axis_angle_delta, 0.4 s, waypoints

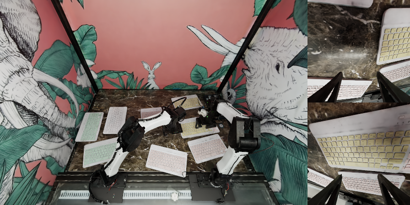R 314 -287 71, -4 21 -98, 11 -97 -21, 80. L 270 -81 62, 3 -20 -98, 14 -97 20, 78. Camera -132 60 869, 64 -1 -77, 0 -100 1

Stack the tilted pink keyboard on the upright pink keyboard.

right position: -7.1 -9.8 -0.6; rotation: 0.17 -0.31 0.94 6.4; gripper: 8.0
left position: -7.1 -11.3 0.1; rotation: -0.33 -0.35 0.88 6.9; gripper: 7.8
